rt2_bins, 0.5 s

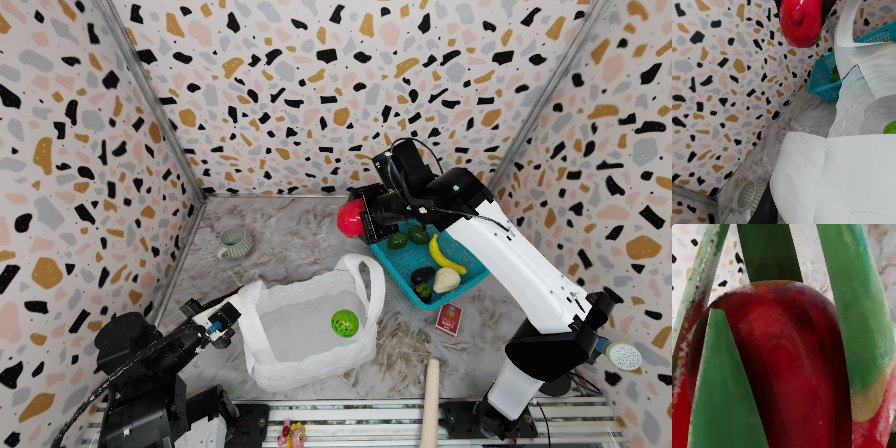R 342 5 337, 45 49 -75, -73 -29 -62, 71. L 184 235 302, 82 -55 -17, -53 -62 -58, 7. Camera -54 60 794, 64 -2 -77, -1 -100 1

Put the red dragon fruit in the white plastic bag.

0 87 166 147 132 107 160 108 128 128 128 128 128 128 255
